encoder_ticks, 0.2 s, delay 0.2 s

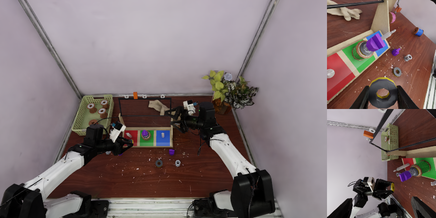R joints 13 77 55 -1 -51 64, 341 -97 276, 40 88 -27, 1 -30 -95, 86. L joints -15 68 38 -13 39 4, 270 117 160, 37 -77 -53, -70 -60 39, 39. Camera -112 -68 900, 63 0 -77, -1 -100 -1
2195,2922,2677,2033,1463,2782,86,1873,2824,2475,1902,2494,2095,39

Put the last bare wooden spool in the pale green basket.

2140,2937,2726,1847,1547,2573,86,1825,2844,2504,1763,2351,2161,0
